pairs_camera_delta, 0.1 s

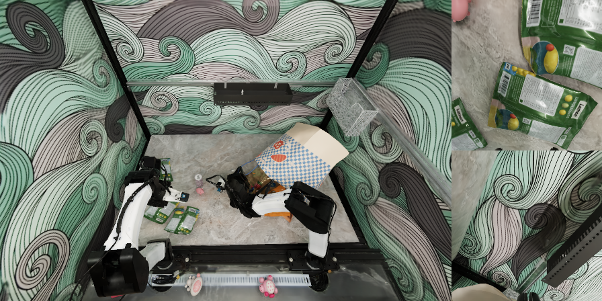R 67 89 875, 12 -67 73, -50 -68 -54, 3. L -252 205 781, 5 47 88, -16 87 -46, 29. Camera 887, 0 -65 -76

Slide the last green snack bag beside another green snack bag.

R: position x=-21 y=+3 z=+3 rotation rx=-0.1 ry=+2.2 rz=+2.0 grip=-3 | L: position x=+6 y=-30 z=-7 rotation rx=+5.8 ry=+2.9 rz=-2.0 grip=+1
